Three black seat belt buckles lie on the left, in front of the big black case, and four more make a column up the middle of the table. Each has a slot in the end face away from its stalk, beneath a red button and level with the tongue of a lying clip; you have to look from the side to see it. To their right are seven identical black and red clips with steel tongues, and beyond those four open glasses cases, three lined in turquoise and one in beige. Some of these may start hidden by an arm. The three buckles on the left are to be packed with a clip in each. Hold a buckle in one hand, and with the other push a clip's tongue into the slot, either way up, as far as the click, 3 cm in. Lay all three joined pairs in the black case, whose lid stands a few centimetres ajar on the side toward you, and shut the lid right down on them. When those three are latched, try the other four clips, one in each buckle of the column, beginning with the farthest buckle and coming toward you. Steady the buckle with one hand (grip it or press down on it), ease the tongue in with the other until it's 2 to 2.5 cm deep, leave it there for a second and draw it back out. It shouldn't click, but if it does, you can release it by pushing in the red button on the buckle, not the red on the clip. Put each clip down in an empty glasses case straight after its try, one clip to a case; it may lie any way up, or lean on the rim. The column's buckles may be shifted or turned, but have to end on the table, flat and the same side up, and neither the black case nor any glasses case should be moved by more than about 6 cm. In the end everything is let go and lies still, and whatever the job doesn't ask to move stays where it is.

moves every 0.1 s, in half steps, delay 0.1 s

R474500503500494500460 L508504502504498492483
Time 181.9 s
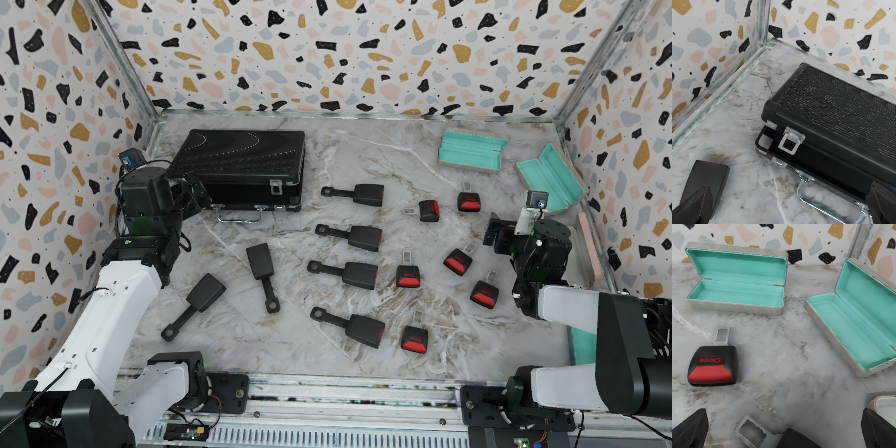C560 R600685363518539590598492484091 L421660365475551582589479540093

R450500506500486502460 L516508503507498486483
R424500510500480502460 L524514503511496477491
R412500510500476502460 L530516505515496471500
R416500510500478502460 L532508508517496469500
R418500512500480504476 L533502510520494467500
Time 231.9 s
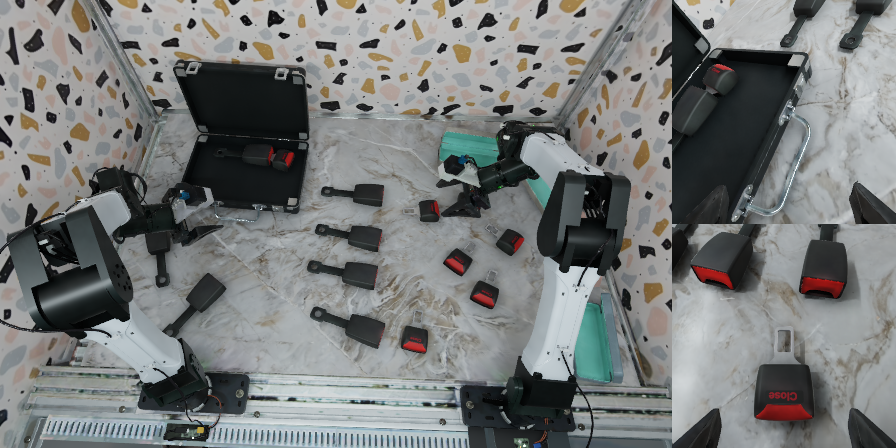C560 R563692379426567499499500600075 L436686364572552546538527411073

L470508425480468501500
L472510421480468501500
L476512419478468499500
L478514413476468497500
L480516411474470497500
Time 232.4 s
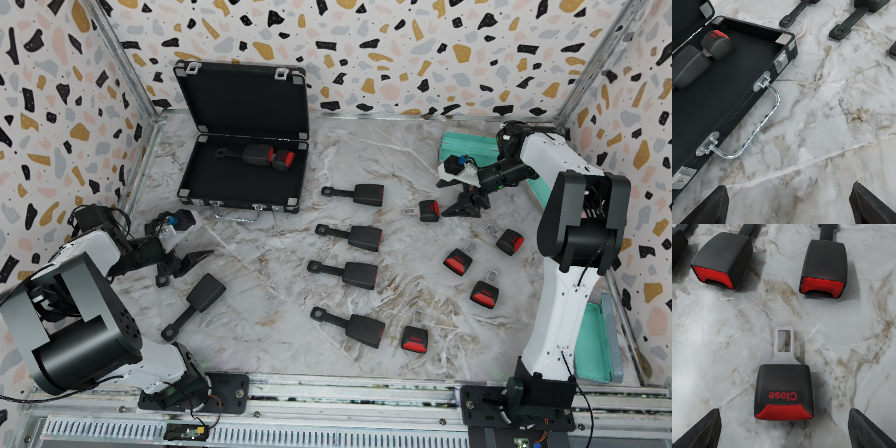C560 R563692379426567499499500600075 L431686349563554556555519419073

L482518409472470495500
L486522409472472495500
L492524412474476495500
L496524420476482497500
L499520430480488497500
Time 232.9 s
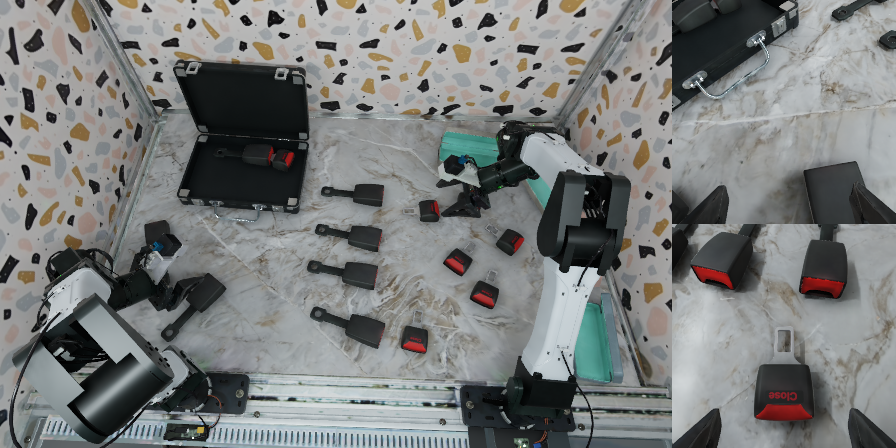C560 R563692379426567499499500600075 L427688333553559561572508431073

L501516448484492499500
L506516454484496499500
L508514460486496499500
L504514462486496499500
L504512464488496499500
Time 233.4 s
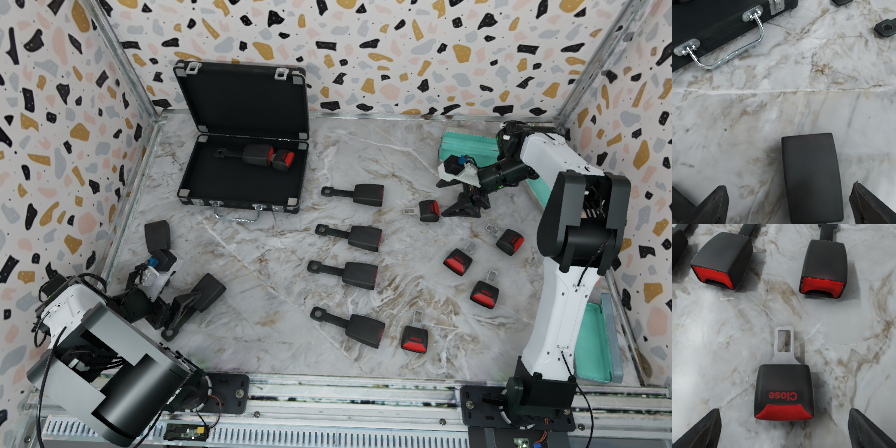C560 R563692379426567499499500600075 L426690327549561562576504435073

L504512466488498499500
L506512466488498497500
L506512468488498497500
L509510470488498497500
L511508475488500497500
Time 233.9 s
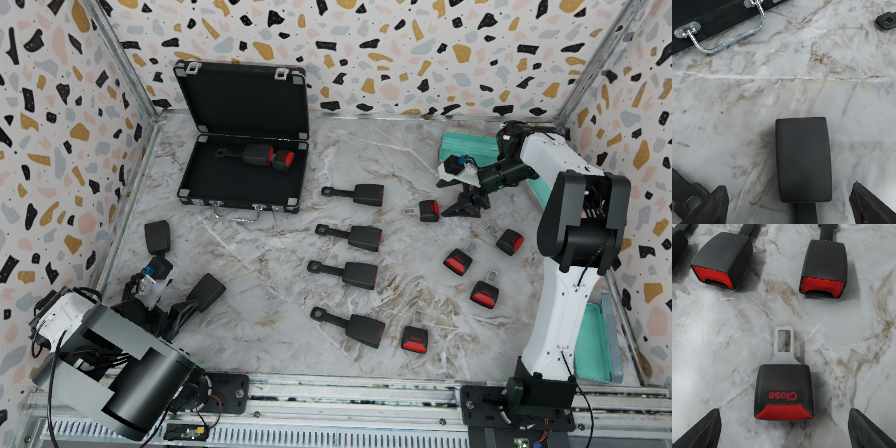C560 R563692379426567499499500600075 L425691323547562562578503438073

L511508481490502498500
L511506483490502498500
L509506486492502498500
L509506486492502498500
L507504488492502496500
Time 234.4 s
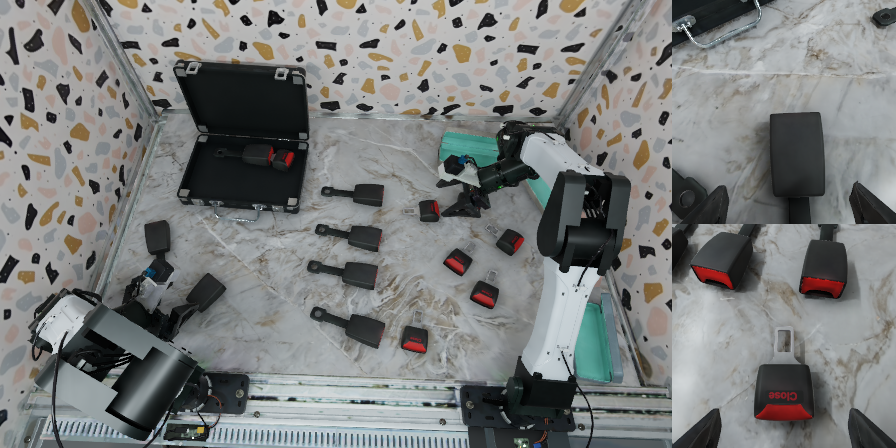C560 R563692379426567499499500600075 L426691322548563561578501438073

L506504492494500498500
L502502496
hold
hold
hold
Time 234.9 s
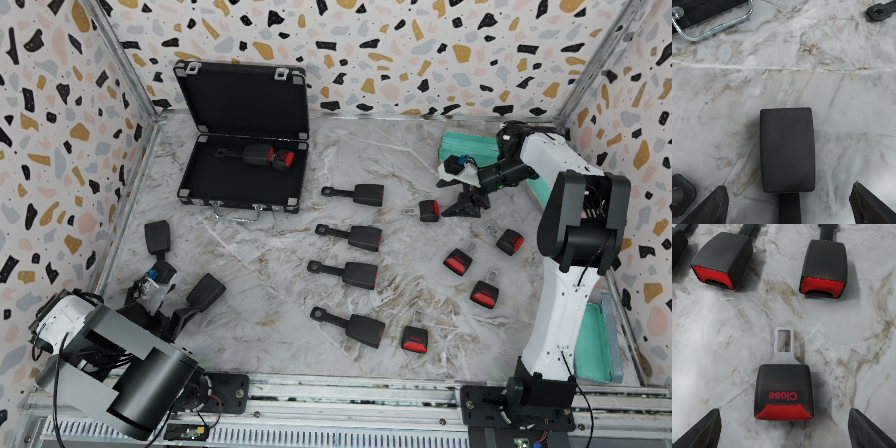C560 R563692379426567499499500600075 L427692320548565559578499437073

hold
R490514498500500502500 L506514510502498498500
R480528499 L513528517
R470546497498500506500 L517544525506496498500
R464558496496502508500 L514548535510496500500
R462558496496500508500 L502544538512494501500
R464552496498500508500 L494538538514494501500
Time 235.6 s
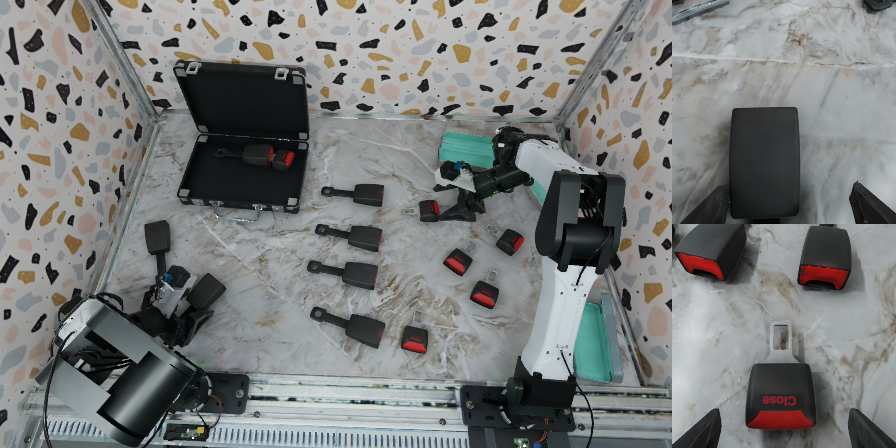C560 R561700379426567500500500600075 L432700322550563559578496437073

R472538499500500508500 L491536526508496502500
R478526499500500506500 L491528520506496504500
R482516497500500506492 L487512521508498506494
R482510493498500506492 L489504519508500506494
R482506491496498506495 L491500514508500504495
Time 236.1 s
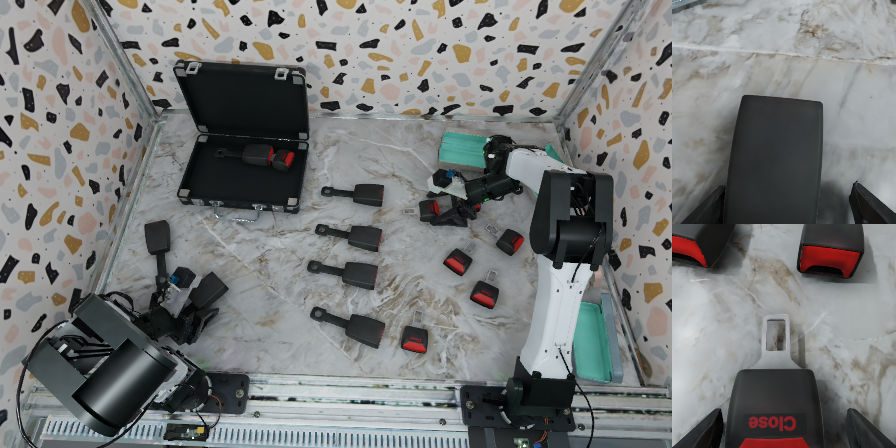C560 R560704380426567501501499600071 L432705324549563560579496439071

R482504491496498506500 L495498512506502502500
R482502491496498506500 L496498510
R482502491496498506500 L498498510
R484502491496498506460 L496496510506502502460
R490504492496500504460 L498496508506500502460
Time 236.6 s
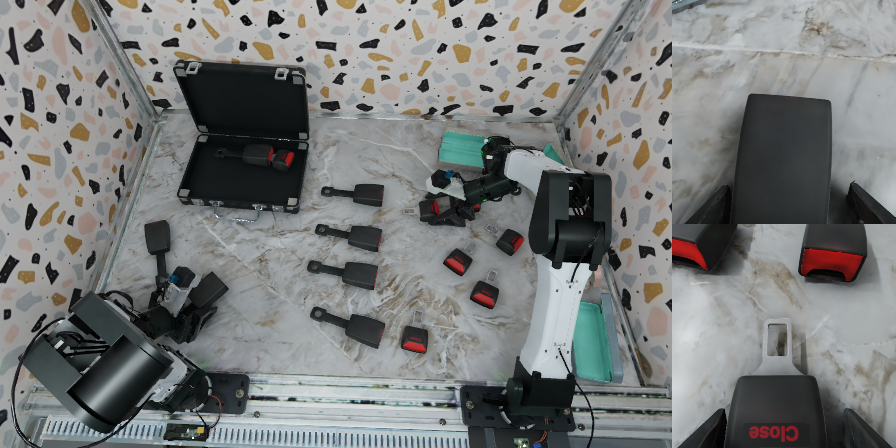C560 R558704380425566501500499600059 L431706324548563560579498439060

R496504494498500502460 L500496506504500500460
R500504496498500500460 L500496504502500498460
R502504496498500498460 L500496504502500498460
R504504496 L500496502502500498460
R502486496 L500470502
